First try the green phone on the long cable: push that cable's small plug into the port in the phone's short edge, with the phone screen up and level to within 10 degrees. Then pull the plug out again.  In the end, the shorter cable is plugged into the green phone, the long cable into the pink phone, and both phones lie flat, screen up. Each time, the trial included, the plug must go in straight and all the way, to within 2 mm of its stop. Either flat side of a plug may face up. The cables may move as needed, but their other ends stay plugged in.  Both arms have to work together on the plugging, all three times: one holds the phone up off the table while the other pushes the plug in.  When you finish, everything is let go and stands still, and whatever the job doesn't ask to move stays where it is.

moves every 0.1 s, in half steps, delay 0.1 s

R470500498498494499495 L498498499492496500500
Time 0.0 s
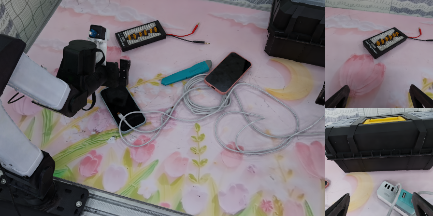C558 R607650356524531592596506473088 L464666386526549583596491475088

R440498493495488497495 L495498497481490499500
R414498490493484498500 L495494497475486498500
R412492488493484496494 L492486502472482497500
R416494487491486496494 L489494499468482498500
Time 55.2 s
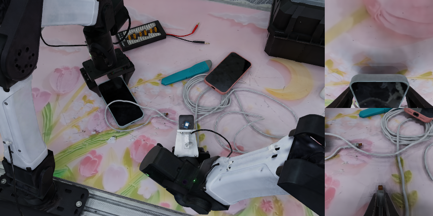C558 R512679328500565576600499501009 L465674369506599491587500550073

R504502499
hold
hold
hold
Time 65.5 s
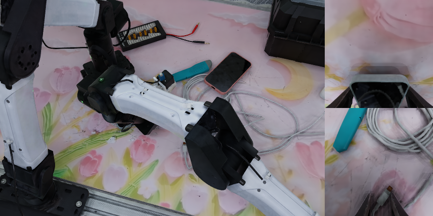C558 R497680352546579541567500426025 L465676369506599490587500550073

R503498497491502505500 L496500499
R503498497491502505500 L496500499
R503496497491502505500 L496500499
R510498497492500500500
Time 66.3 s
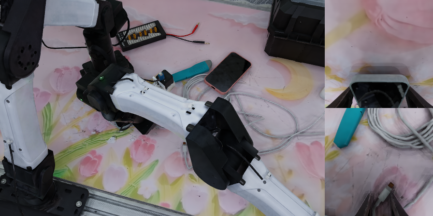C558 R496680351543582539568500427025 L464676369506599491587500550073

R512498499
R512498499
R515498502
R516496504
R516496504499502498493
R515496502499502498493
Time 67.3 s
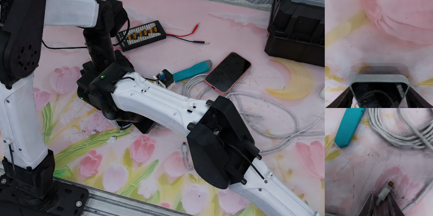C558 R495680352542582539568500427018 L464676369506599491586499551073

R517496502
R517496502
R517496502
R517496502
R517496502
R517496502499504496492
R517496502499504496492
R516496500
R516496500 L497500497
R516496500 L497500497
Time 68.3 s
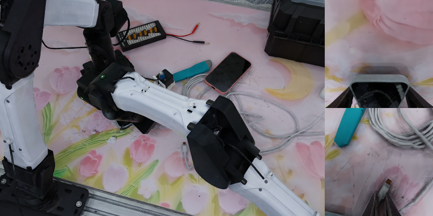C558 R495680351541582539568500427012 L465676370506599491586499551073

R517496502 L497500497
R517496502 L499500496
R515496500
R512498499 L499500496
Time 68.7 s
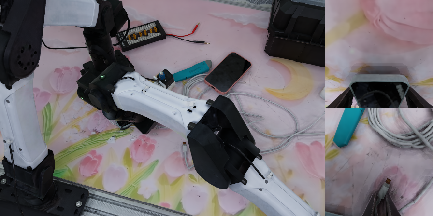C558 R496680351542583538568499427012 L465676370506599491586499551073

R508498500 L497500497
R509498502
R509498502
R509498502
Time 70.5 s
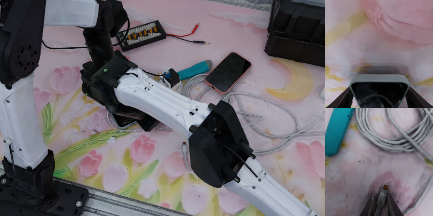C558 R498680352545583533562498421017 L464676369506599491586499550073

R508496500
R502498499
R494498500
R490498501500500506500
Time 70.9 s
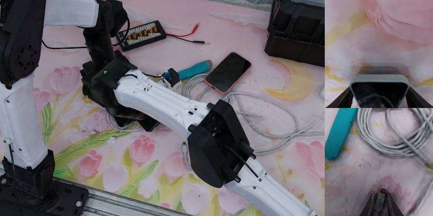C558 R500680352548580535562497422017 L464676369506599491586499550073

R490498501500500506500
R490498501
R492498500
R492498500
R492498500
R492498500
R494498500
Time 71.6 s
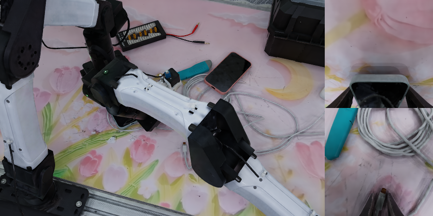C558 R500680352547581535562498422017 L464676369506599491586499550073

R496498501
hold
hold
hold
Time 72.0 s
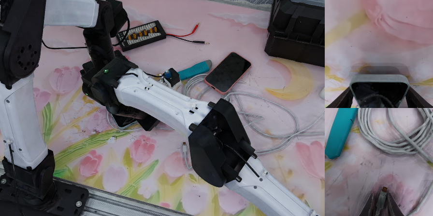C558 R499680352546582534562499421017 L464676369506599491586499550073

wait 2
R499498498
R499498496
R499498496499500498483
R499498496499500498483
R501498496499500496493
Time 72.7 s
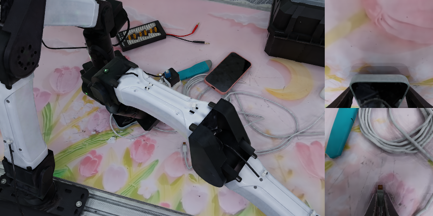C558 R498679353543583535562501421008 L464677369506599491586499550073

R506506492498500492493
R512510491497500488493
R515518488494498487493
R514516490497498488493
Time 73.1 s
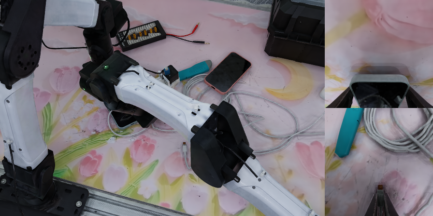C558 R497679353543583535562501421008 L464677369506599491586500550073

R511504493500498492493
R505496497
hold
R495498503500502506493
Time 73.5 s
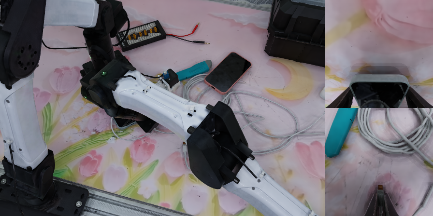C558 R499680351548581535563496422008 L464677369506599491586500550073

R495498503500502506493
R495498503500502506493
R493498504500502506493
R493498504500502506493
R495498503
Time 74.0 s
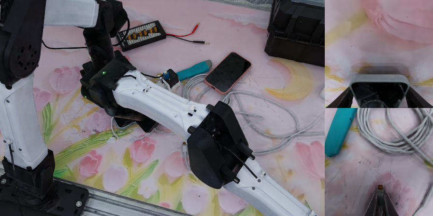C558 R498679352545582534562498422008 L464677369506599491586500550073

R502504501
R506508500
R506506500
R508504500
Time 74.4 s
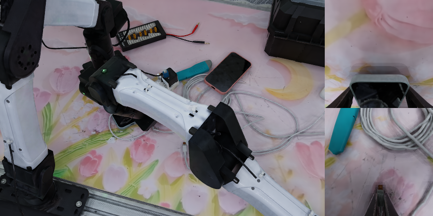C558 R497679352544583534562499422008 L464677369506599491586500550073

R506500500
R506496500
R506496500
R506496500
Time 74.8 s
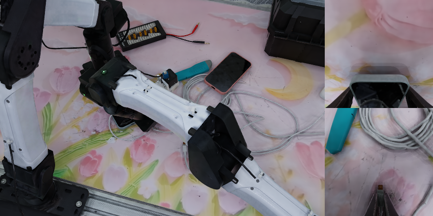C558 R497680352544583534562499422008 L464677369506599491586500550073

R506496500
R506498498
R506498498
R505498497
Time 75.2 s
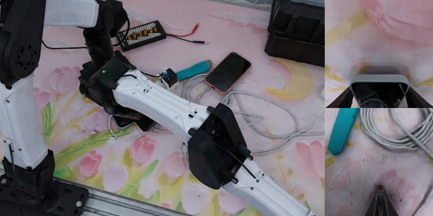C558 R497680352545582535562499422008 L464677369506599491586500550073

R505500497
R505500497
R506490490499486496493
R502478485499474496493
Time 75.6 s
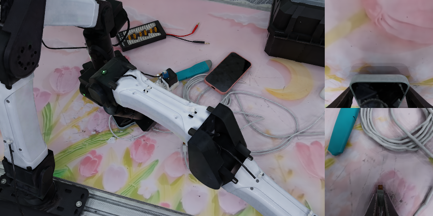C558 R498680352546582535562498422008 L464677369506599491586500550073

R500500500500500500493
R500500500500500500493
R473504515507504512493
R493506498
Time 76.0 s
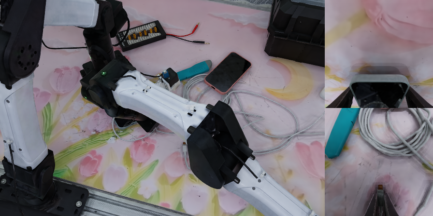C558 R499680352548580536564497423008 L464677369506599491586500550073

R500502494
R501500496
R501500496
R503502495
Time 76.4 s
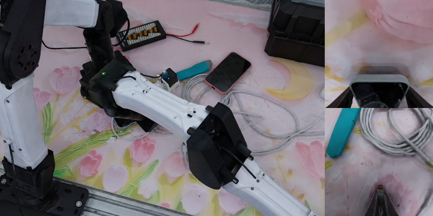C558 R499680352548580536563497423008 L464677369506599491586500550073

R502502493
R502502493
R503502495
R503502495
R501492496498500501493
R499482498499500504493
R496474499501496504493
R492466500502494506493
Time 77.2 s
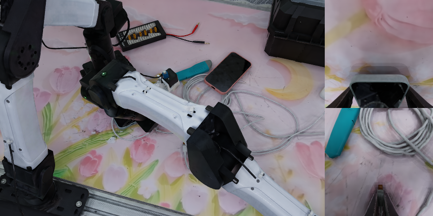C558 R500680352549580536563496423008 L464677369506599491586500550073

R480462503503488510493
R474458505505482511493
R468458504506476515493
R455458510512474522493
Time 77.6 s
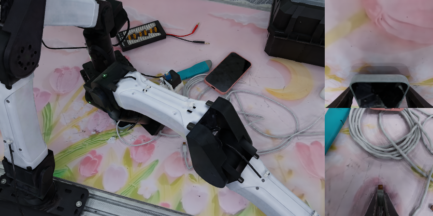C558 R504679348554578532565485426008 L464677369506599491586500550073

R446460514517472526493 L499498502
R443464519520472528493 L496494507500496500490
R440466524518464528493 L494492510500494500490
R436464532520458530493 L493488514500492500490
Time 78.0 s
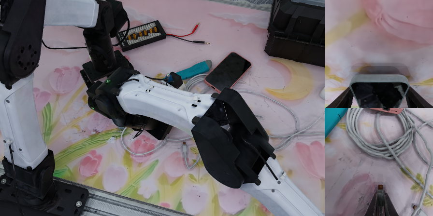C558 R506678344551579534573481434008 L464676369506599490586500550073

R429462538520450530493 L493486519500492500490
R422458542521444532493 L494484522502490499490
R416456543521440534493 L494484522502490499490
R416454543521438532493 L493486519500490500490
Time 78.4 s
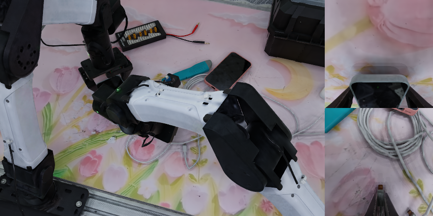C558 R506678343542581541585480452008 L463675370506599491585500552073

R412452544519438534493 L491486519500488500490
R408450543519438534493 L491488521500488500490
R410448543519436534493 L493488519498488501490
R412446542519436534493 L493488519498490501490
